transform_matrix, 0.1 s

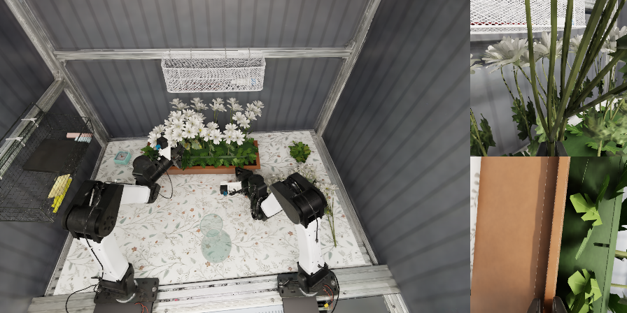R 440 -82 83, 90 39 -19, 16 10 98, 8. L 464 132 240, 75 -64 18, -63 -77 -8, 4. Camera -123 -39 880, 63 -3 -78, -3 -100 2
right matrix: -0.398 0.165 0.902 0.440 0.917 0.103 0.386 -0.082 -0.029 0.981 -0.192 0.083; gripper: 0.008
left matrix: -0.189 -0.632 0.751 0.464 0.053 -0.771 -0.635 0.132 0.980 -0.080 0.180 0.240; gripper: 0.004

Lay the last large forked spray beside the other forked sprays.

right matrix: -0.405 0.161 0.900 0.439 0.914 0.111 0.391 -0.082 -0.037 0.981 -0.192 0.083; gripper: 0.030
left matrix: -0.159 -0.626 0.763 0.448 0.057 -0.778 -0.626 0.131 0.986 -0.056 0.159 0.248; gripper: 0.003
